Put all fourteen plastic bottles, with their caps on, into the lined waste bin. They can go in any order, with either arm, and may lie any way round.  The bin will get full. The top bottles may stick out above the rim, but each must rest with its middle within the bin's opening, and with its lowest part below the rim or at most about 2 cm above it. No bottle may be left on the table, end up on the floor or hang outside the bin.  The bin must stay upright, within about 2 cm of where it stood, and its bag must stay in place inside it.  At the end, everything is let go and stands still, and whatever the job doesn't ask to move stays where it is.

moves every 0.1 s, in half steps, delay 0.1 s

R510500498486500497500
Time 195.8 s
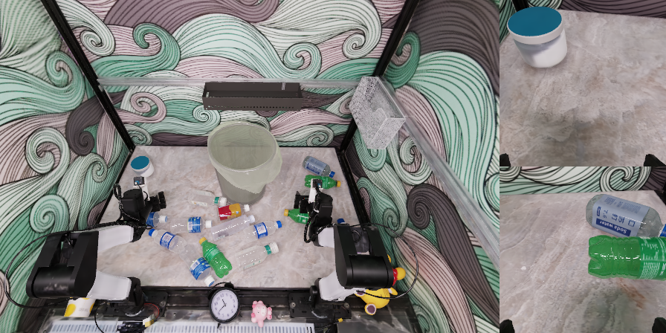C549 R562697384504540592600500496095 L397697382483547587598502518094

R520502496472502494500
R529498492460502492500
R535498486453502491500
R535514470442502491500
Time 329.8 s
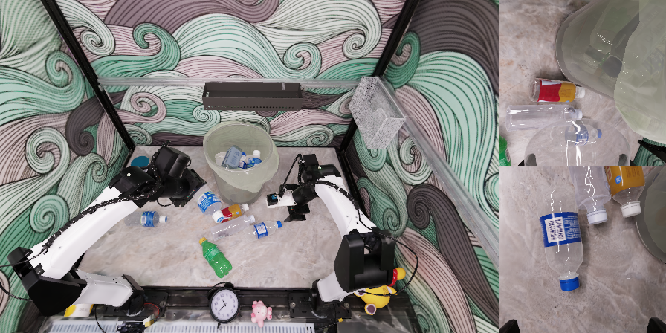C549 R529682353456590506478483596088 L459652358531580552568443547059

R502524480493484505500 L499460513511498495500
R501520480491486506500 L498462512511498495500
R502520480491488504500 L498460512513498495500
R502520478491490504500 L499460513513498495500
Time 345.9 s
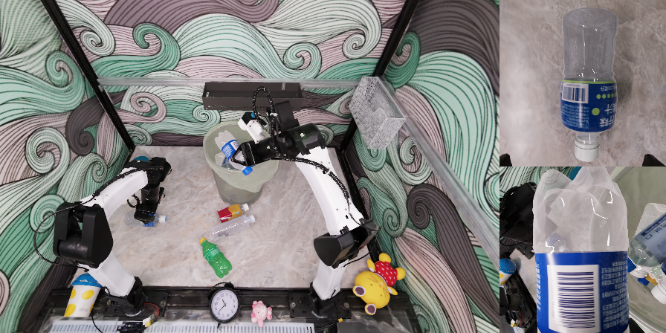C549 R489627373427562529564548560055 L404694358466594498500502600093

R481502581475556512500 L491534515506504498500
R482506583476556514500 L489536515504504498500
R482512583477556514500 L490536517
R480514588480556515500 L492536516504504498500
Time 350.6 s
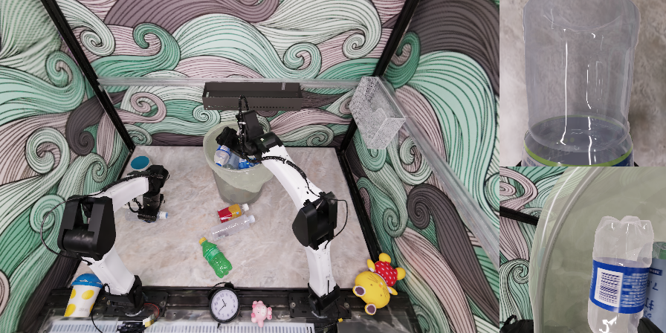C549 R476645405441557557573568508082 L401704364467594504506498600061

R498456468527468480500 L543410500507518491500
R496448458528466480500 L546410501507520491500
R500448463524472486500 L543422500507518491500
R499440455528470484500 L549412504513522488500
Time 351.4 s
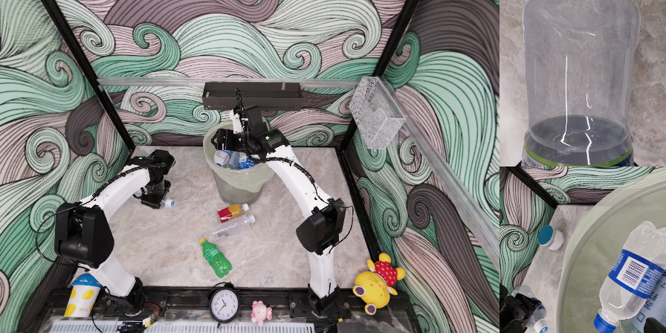C549 R476636397436555554577551539083 L410689368472595515522491597061

R494474448521472483500 L545418499513520488500
R492480438522468480500 L548410502516524487500
R492486432523466478500 L549408499515526485500
R491490419525460472500 L559396502517530484500
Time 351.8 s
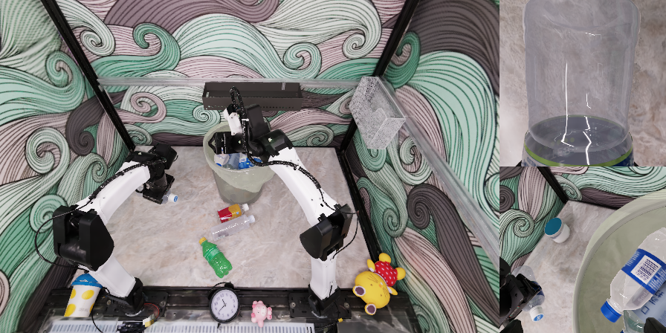C549 R474631388433554551574538556083 L417680371477595522532486594061

R490486411529456471500 L564388504521532483500
R493490408530456473500 L563390500521534483500
R496498406530456473500 L562394498522534485500
R499510408527454472500 L561396497522534485500
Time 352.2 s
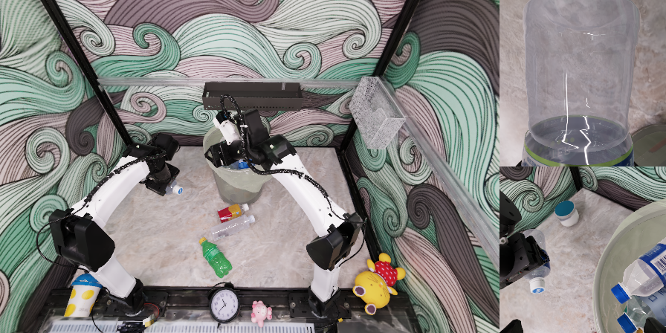C549 R473629377431555546566522572083 L424670374484594531543478588061

R498516410527454472500 L564394498522534485500
R498530415527454470500 L561396497522534485500
R499542418525452470500 L560398499524534484500
R503556428524452469500 L562406498522534485500
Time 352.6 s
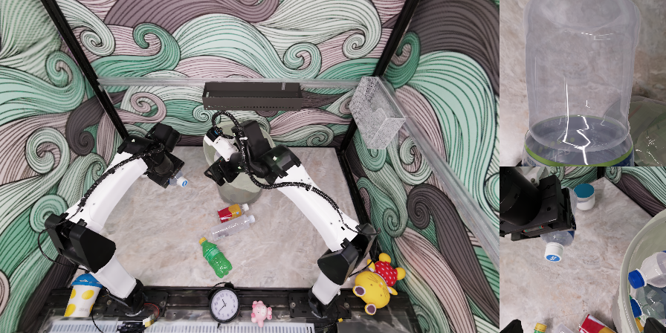C549 R472632362430560538548501588083 L432657377495591542555467577061

R506566435522454469500 L562410498520536485500
R509576442518454471500 L565412500520536485500
R509580449517454472500 L565418501520536485500
R509580459515456474500 L567422501520536485500
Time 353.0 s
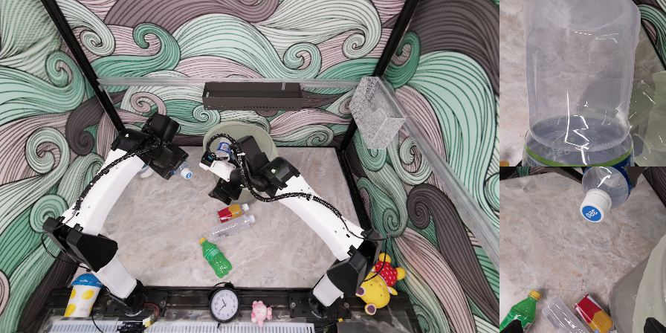C549 R474645353433568529529488595083 L440647380506586550563458565061

R507578465516456476500 L567422501520536485500
R508578467515456479500 L565422500522534485500
R508576471516456481500 L565426500521534487500
R508574473515456483500 L560432499521532487500
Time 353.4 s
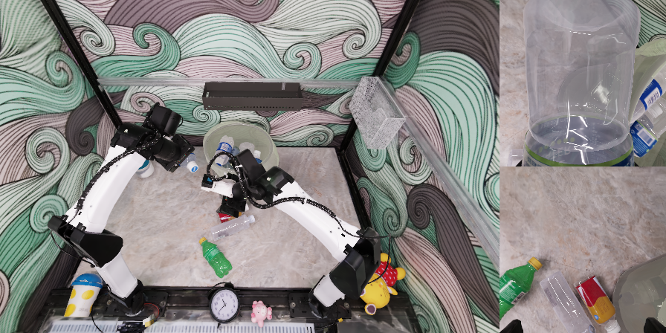C549 R477660349439577521508480598083 L448640382516582555570451553061

R507574475515456483500 L558434500521530487500
R509576479515456483500 L553442498518528486500
R510576483514458486500 L554440500518524486500
R510572487512462487500 L549442499518522486500
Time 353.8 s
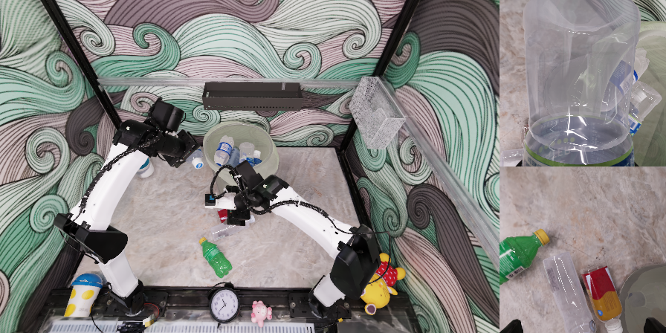C549 R479671346444581516490475596083 L453637383522580556573448544061

R505552491507470491500 L542446496516518487500
R502544495504474494500 L534452493514516488500
R502544495501478493500 L532452493514514488500
R505552491499478492500 L532452493514514488500
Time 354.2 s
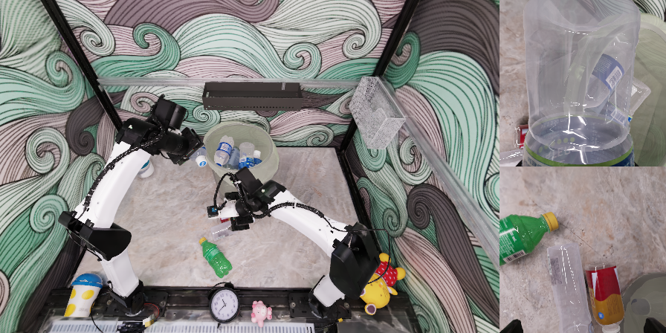C549 R480678345446583513476470592083 L456635385526578557575447540061

R507550491496482491500 L530452494514514488500
R506544493497484493500 L529452492514514488500
R506538493496486495500 L527452493514512488500
R506536493496488495500 L527452493514512488500
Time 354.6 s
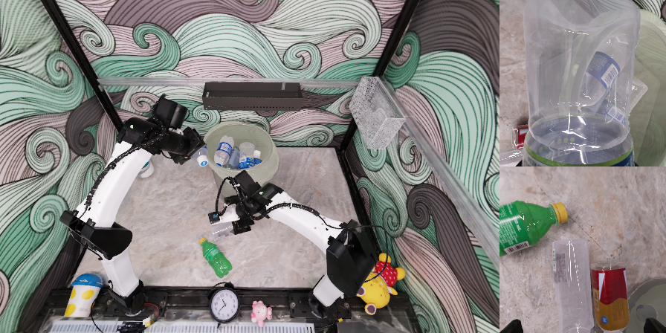C549 R481683344448585511468469589083 L457635385527578557576446537061

R509536494495490493500 L527452493514512488500
R509536494493490494500 L527452493514512488500
R509534494493492494500 L525452492514510488500
R509528494491494495500 L525452492514510488500
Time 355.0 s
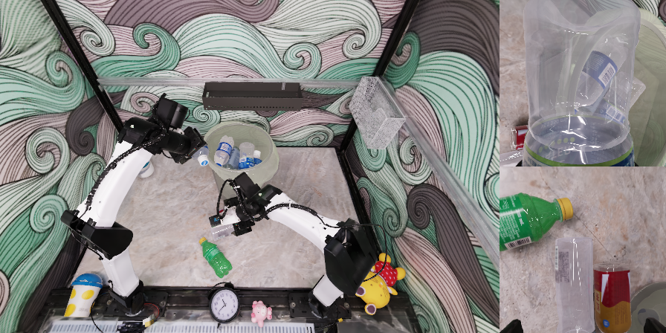C549 R481686344449585510463468587083 L458635385528577557576446536061

R507524495492496497500 L524452490513510488500
R507520495492496497500 L522454491513510488500
R507520495492498497500 L518458491511508489500
R507520495490498497500 L510476494506504493500
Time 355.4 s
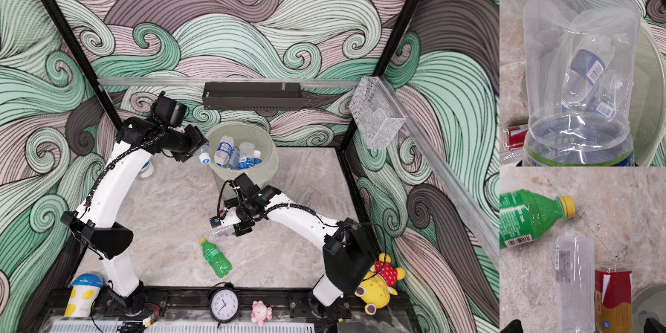C549 R481687344449585510462467587083 L461631385533574559575442531061

R506518493490498497500 L504482494505502496500
R505512491493498499500 L500484494
R503506490 L498488494
R503502492 L496490495
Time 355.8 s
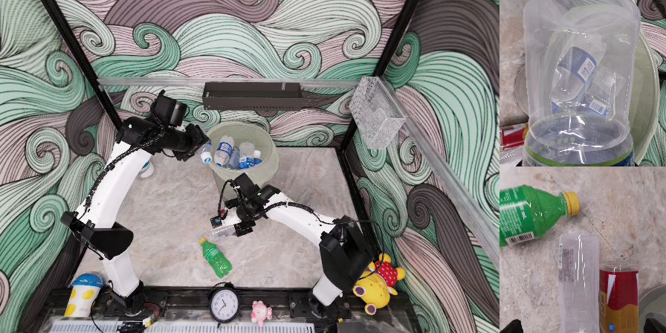C549 R482689344450586507461470587083 L462630385534573559575441530061

R502498495 L495492493
R501498497 L496496495
L497500497
L498506501
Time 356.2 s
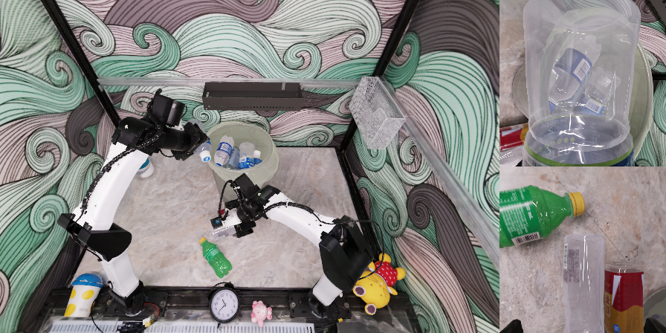C549 R482689343450586506461471587083 L461628384535571561574439529061

L499508503
L499510503
L498508501
L499508503
L499504503
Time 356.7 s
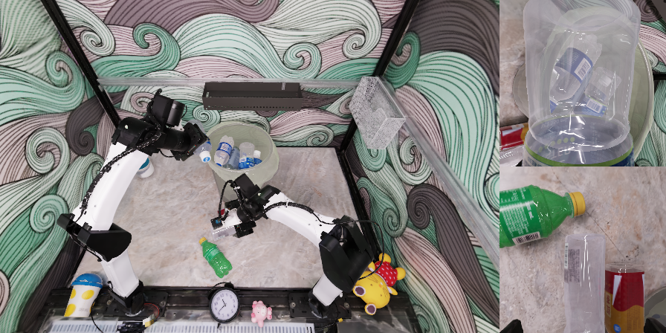C549 R482689343450586506461472587083 L461628384535572560574439529061

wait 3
R493510503 L527498513504510498500
R487522505 L555492523511520495500
R481536508 L581496534514530492500
R479548511 L596504541514536492500
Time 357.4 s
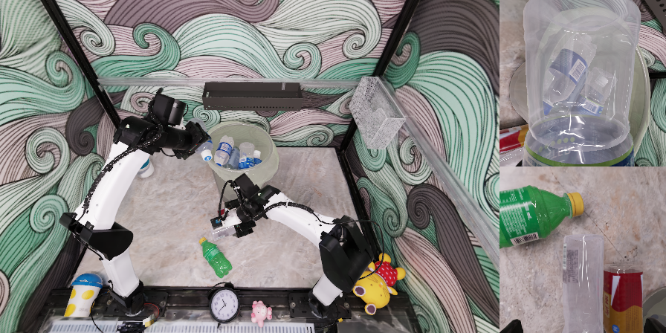C549 R481690344449586506461471587083 L465628386539570560575438523061

R476554510 L601508545516538491500
R473550509 L601508545518538491500
R471546509 L601508541520538490500
R472546511502504499500 L603504540521538487500
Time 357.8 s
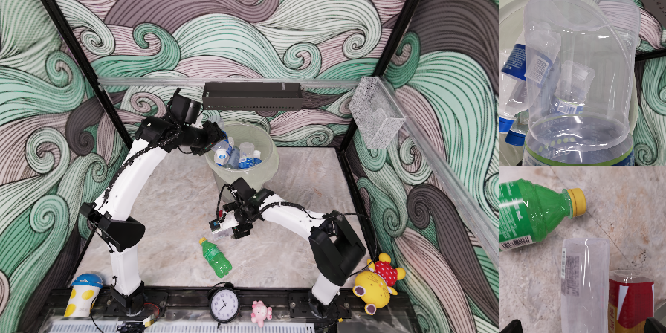C549 R479696345450586505460472587083 L477631392549566557576436509061

R472548511 L600510539521538487500
R474550511 L599516537519538488500
R476550510 L597522536519538488500
R476550510 L590530530517534489500
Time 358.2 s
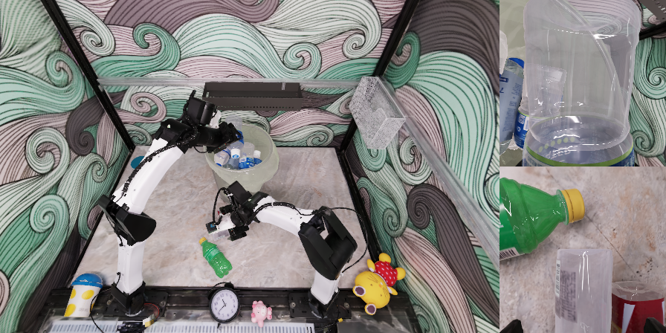C549 R476703346450586505460472588083 L492636398561560551574433490061

R478546509 L578534522515528489500
R480540508503504501500 L564532515513522490500
R483534507 L555532514511518491500
R486530508 L548526513511516491500
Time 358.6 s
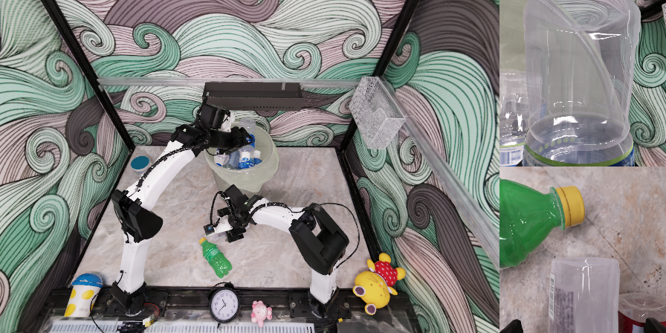C549 R473708346450586505461472588083 L500643400568557547571432480061

R487528505 L541518511510514492500
R491524504 L534512510508512493500
R492524501 L526514506506510493500
R492524501 L522524506503508497500
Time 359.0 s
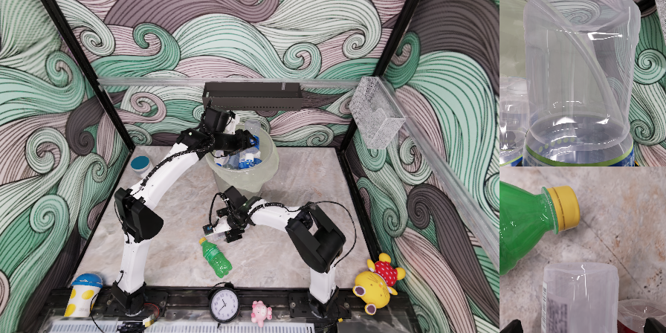C549 R472709347449586506462471588083 L503644401571554546568431475061

R492526501 L519532503501506497500
R494528500 L517522500503506497500
R494524500 L517512500502506495500
R494522500501504497494 L514498497504506494514
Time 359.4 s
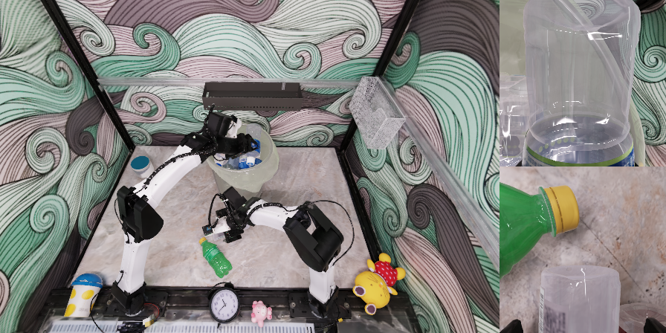C549 R471710347449586506462471588083 L504651402570555545569432476061

R494524500501504497494 L514486497508506493514
R496522500500504496488 L512488497506504493510
R498522501498504496488 L510486494504504494500
R498520501498504496488 L509476494506504493500
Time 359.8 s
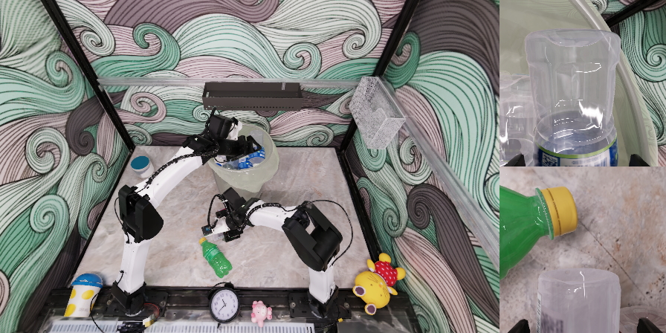C549 R471711347449586507462470588071 L505653402571555545569432476074

R498518501499502498488 L508478493504504494500
R498516501499502498488 L508478493504504494500
R498516501501502497488 L507482491503504497500
R498514501499502498488 L503484492
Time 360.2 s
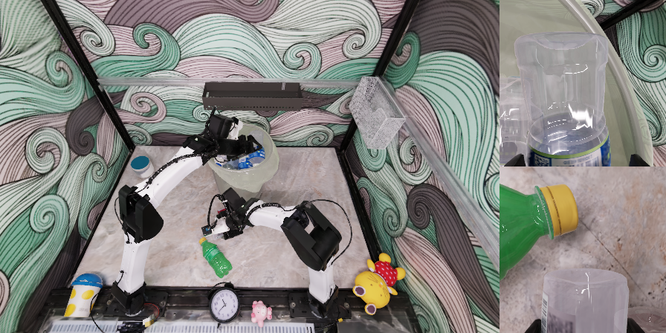C549 R471712348449586507462471588054 L505652402572554545568431474074

R499512498499502498488 L502486495
R503512497498502496488 L498488496
R505512496498500496488 L498490496
R505512496498500496494 L499492498
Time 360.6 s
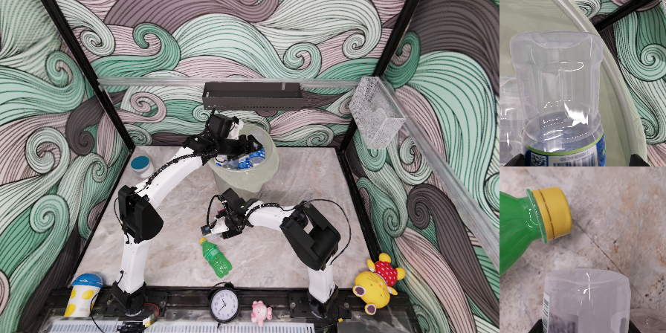C549 R470712348448585508463470588050 L506651402572553544567431473074

R507512495498500496494 L499496498
R507510495498500496494
R509510494498500494504
R509510494
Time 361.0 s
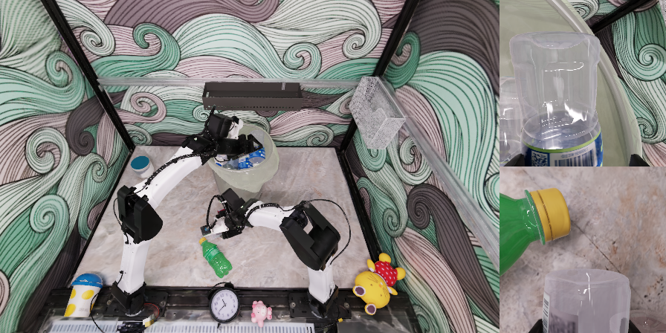C549 R469712348448585508463469588050 L506650401573553544567431473074

R507510495
R505508496
R507498497 L484474504502498499500
R509488496 L467450509
R509488494 L470452510
R511480495 L462446507504492498516
R511472495499502498500 L454464504499486503516
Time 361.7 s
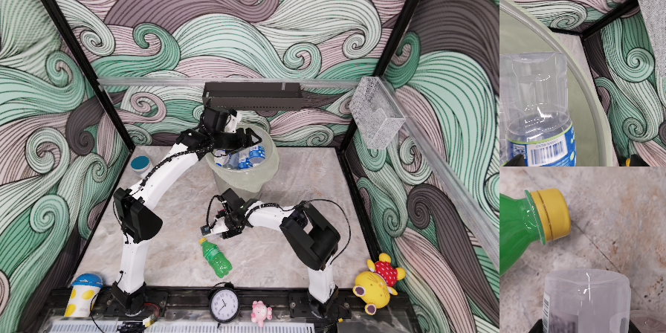C549 R469712348448585508463469588050 L504639401575548546564430469082

R513464495 L447456498497484503509
R513464495 L453454502501484502500
R513454495 L443446493500478500500
R510442498500504500500 L431452485496474502500
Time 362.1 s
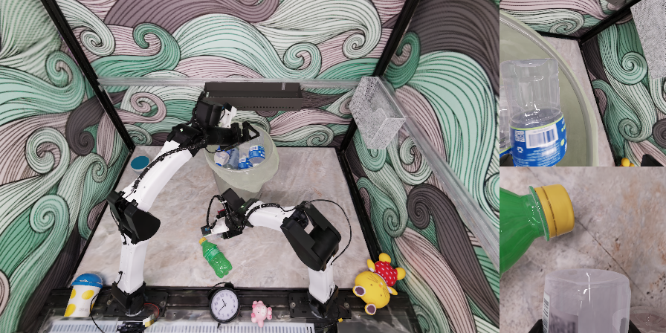C549 R471712348450586508463471588050 L500631398574547548565430470090

R507434501 L428456482493470503500
R502416506505508507500 L419474477487468505500
R496398510507510512500 L414496475482464509500
R488382513511512515500 L409508472480464510500
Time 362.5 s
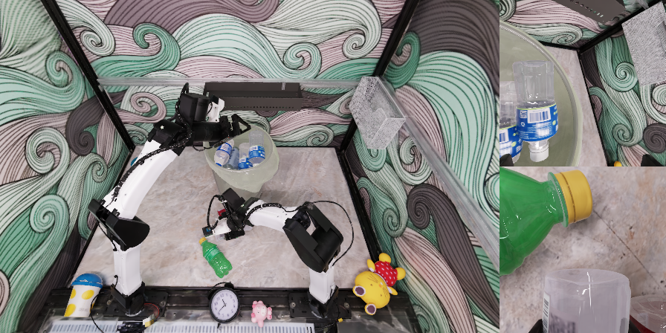C549 R474711345455589506464476590050 L492621392570546554566430474090

R482370518515512520500 L405524470477462512500
R478368520515512522500 L407532469476462510500
R480370519514514523500 L409546468474462511500
R482372518513514521500 L409552468474462511500
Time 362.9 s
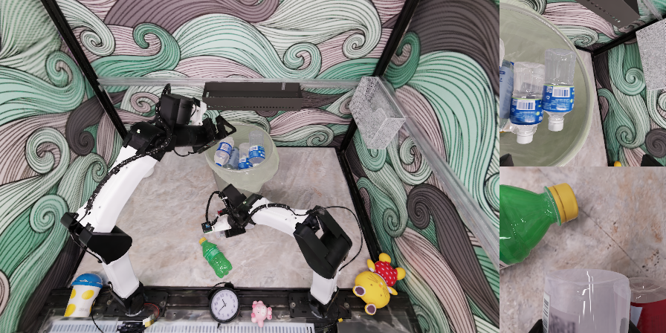C549 R475703346456589509469475592050 L480618383562552559571431487090

R482372518513516521500 L411556467474462511500
R484372519514516523500 L411560467476462510500
R486370519512516523500 L413562466476462510500
R489372520512516525500 L416562469476462510500
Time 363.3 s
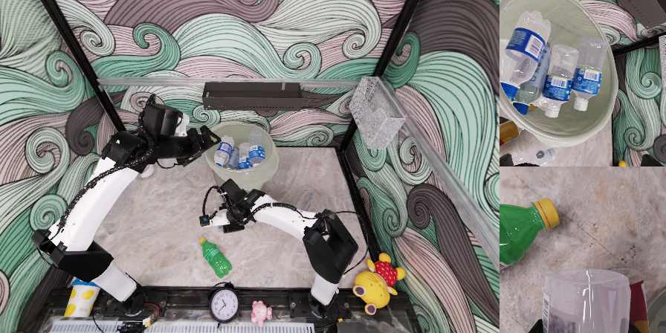C549 R475694347455588514476473593050 L469622374553559561574432502090

R489370520512516525500 L419562471478462509500
R491370521512516525500 L420568468478462509500
R494370522514516524500 L422572467478462509500
R494368522515516526500 L421570465480462508500
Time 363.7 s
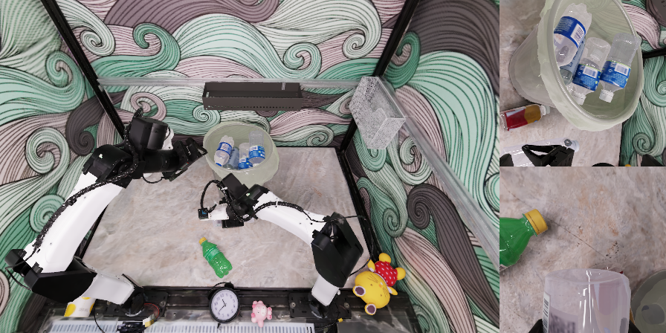C549 R474685348453587518485472595050 L457628364543566562574435518090

R496368521513518527500 L421568465481462508500
R498368520513518527500 L422570467481462508500
R498368522513518527500 L423570465482462509500
R499370520513516527500 L427574463480462510500
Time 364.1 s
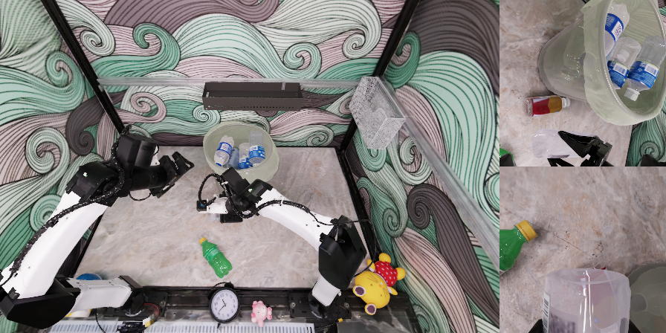C549 R474678350452585522492471595050 L449634357536569563572436529090

R499372520513516527500 L430574462480462510500
R501374519515516526500 L437578457480464510500
R504374520515516526500 L444582452479466511500
R506376519515516526500 L449582449479468511500
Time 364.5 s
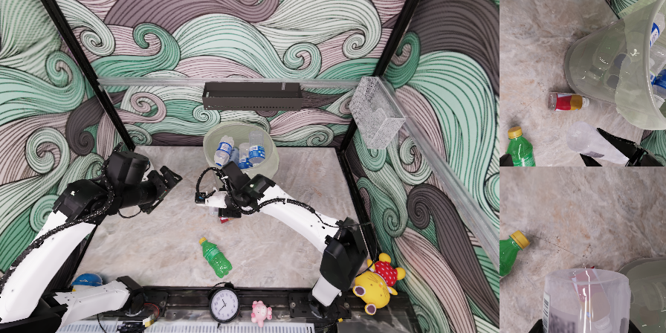C549 R474670351451583526500470595050 L439642347526574562567440543090

R505378517516516528500 L465586447477472514500
R507380517516514528500 L476590447478476515500
R507382517515514526500 L484596446476478516500
R505382517517514526500 L496594452475480519500
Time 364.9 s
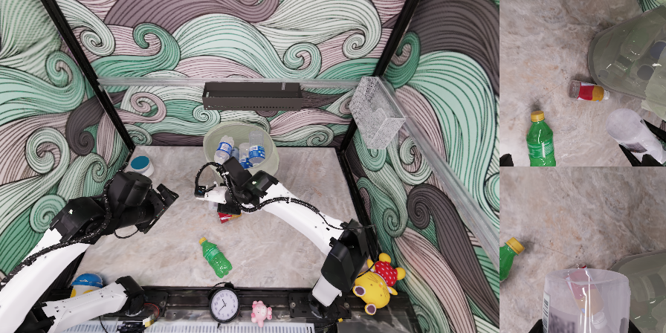C549 R474665352451582529506470595050 L438650338523578558567444549090

R505382517518512527500 L507590458476484521500
R506390515517512526500 L514586466479486522500
R508394514515510526500 L522586469479486524500
R508390514517510526500 L527586472480488525500
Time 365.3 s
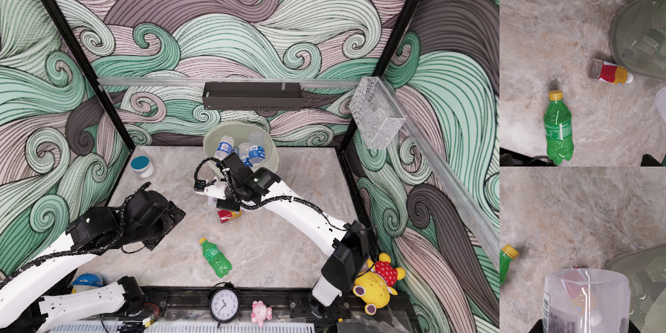C549 R474660354450580533512469594050 L444661328521585549570452553090

R506390515517510526500 L531582475483488526500
R505392513517510526500 L532582478483488528500
R505394513517510526500 L536578481483486528500
R507400512516508524500 L535572486487486527500
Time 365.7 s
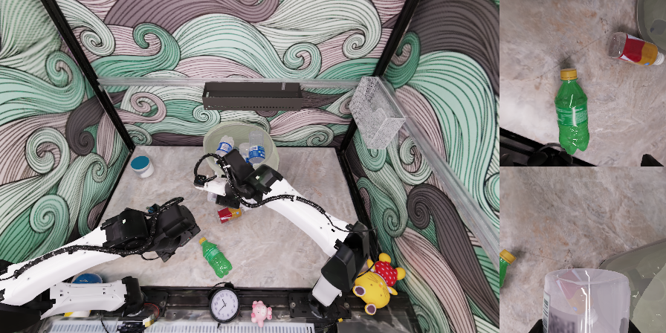C549 R474656355450579535517469594050 L453672322514591538575465556090

R506404510516506524500 L520556496492486523500
R506406510516506524500 L516546502492486518500
R506408510515506522500 L511538506493486516500
R506408510515504522500 L515538505492488518500
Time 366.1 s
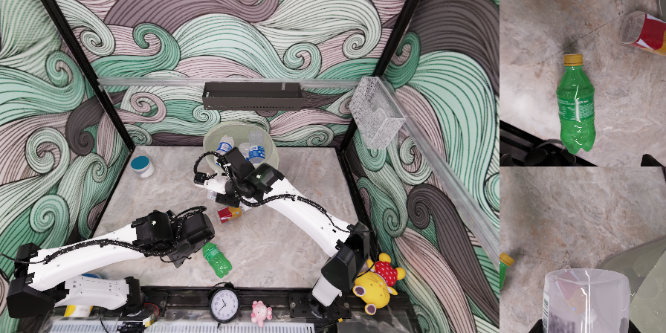C549 R475655355450578536519469593050 L458678321509594534576471559090

R506408510518504523500 L515538500490490517500
R505414511517504521500 L511534500492492516500
R506416509515504522500 L504530500493492514500
R506414509515504522500 L502528499493492516500
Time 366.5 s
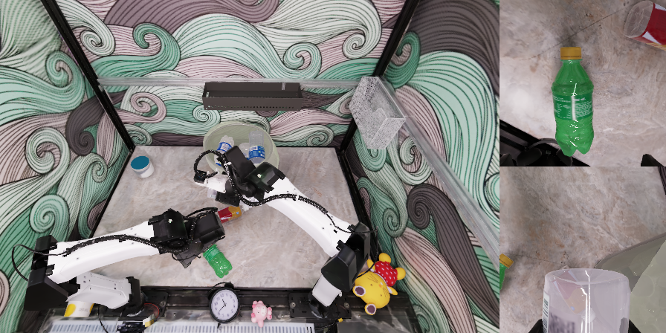C549 R475654356449578537520469593050 L463681321506595531576476561090

R504414509515504522500 L502528499493492516500
R504414509517504521500 L502530499493492516500
R504412509517502521500 L499530498493492516500
R504414509517502521500 L493526499495492515500
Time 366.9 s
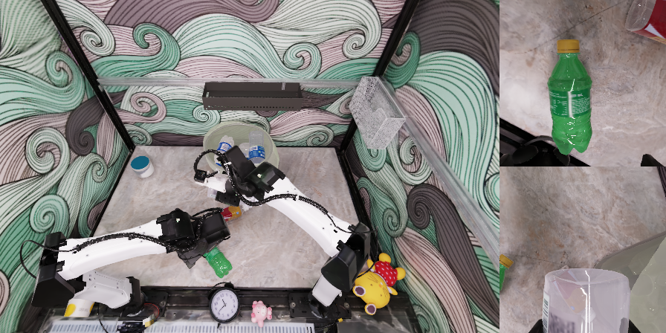C549 R475653356450578537521469593050 L465683320504596528575478562090

R504414509517502521500 L489522500495494515500
R504424505515502520500 L487520501497494514500
R501442502511500517500 L486520502497494514500
R496468502506498510500 L484520502498494516500
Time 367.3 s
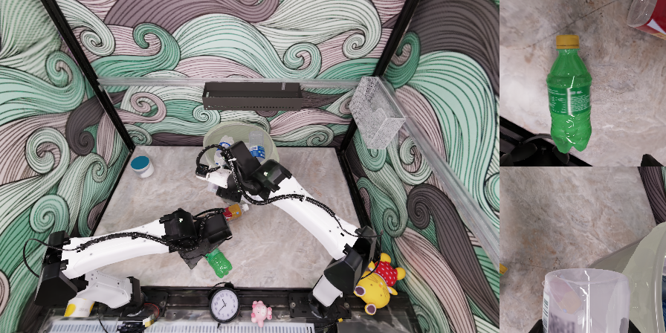C549 R476645357446573542524465591050 L466683320505596527575479562090

R493492503 L484520502498494516500
R493506503 L484516502499494513500
R494508502 L484510502500496511500
R496510502 L486502503502496506500
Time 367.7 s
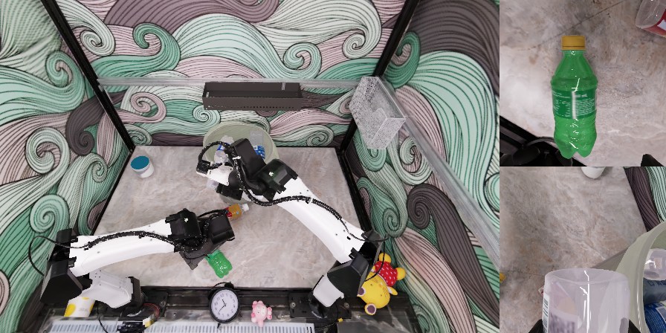C549 R476642357443569544525464590050 L466686320501597525575483564090

R497510503 L489500505502498506500
R497510503 L493500503
R499510503 L497500503
R501506502 L499500503
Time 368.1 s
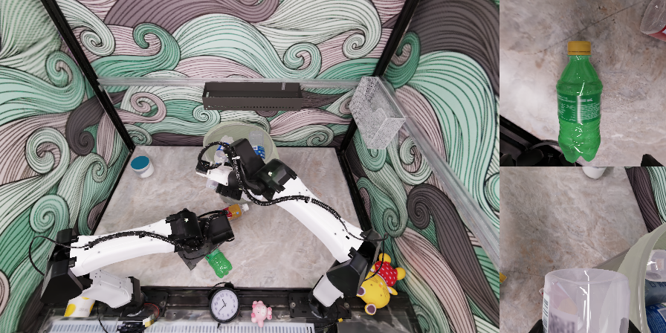C549 R475642357443570543525465590050 L464686320498597526575484564090

hold
hold
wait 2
R504472509499510507500 L503508501
R506444521500520515500 L502516504
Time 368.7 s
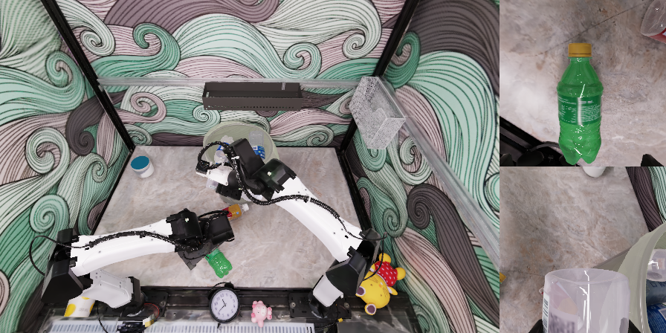C549 R475642357443570543525465590050 L464686320497596526575485564090

R508436525499524518500 L502518504
R514436533497528519500 L500526504
R519444542492532518500 L498530505
R521456546492532516500 L496530506
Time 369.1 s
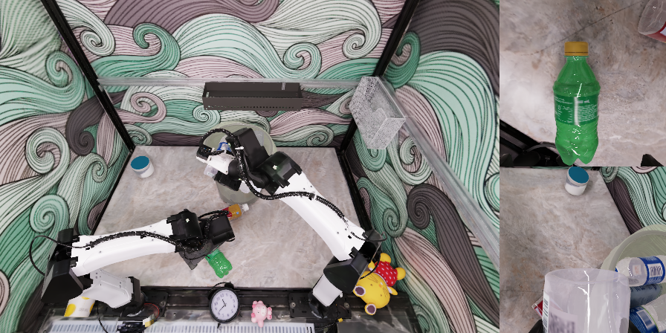C549 R475631362439562550537466587050 L465687321498596527575483564090

R522460554492534518500 L496530506
R523460557493534520500 L496532506
R521462556495532519500 L496530506
R521460563496532521500 L496532506
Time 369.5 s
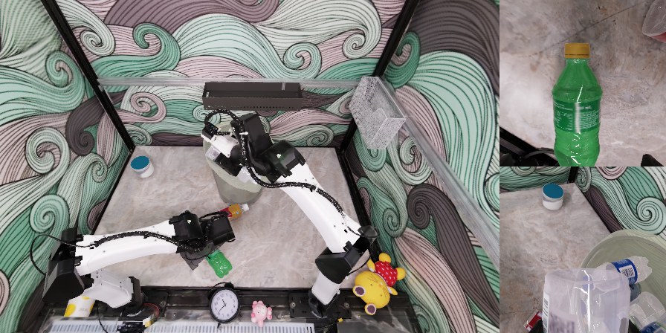C549 R477622371441556558552472581050 L465690321498596527574483565090

R520460565496532523500 L497534508
R518462566496530523500 L497536508
R520466570497532525500 L497538508
R519466572498532527500 L497538508
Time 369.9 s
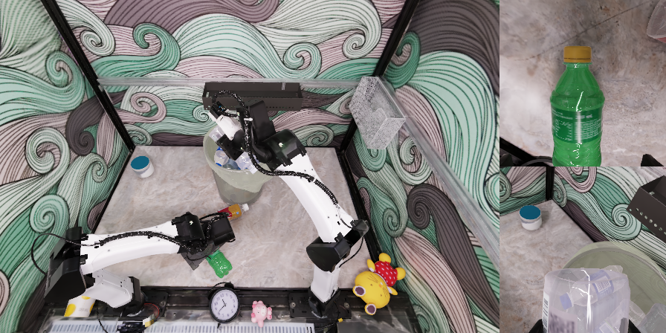C549 R479615381443549566566479572050 L465693322498596527574484565090

R518470581499534530500 L497538508
R518472588502536532500 L497538508
R516486593498536533500 L497538508
R515496595497538536500 L497540508
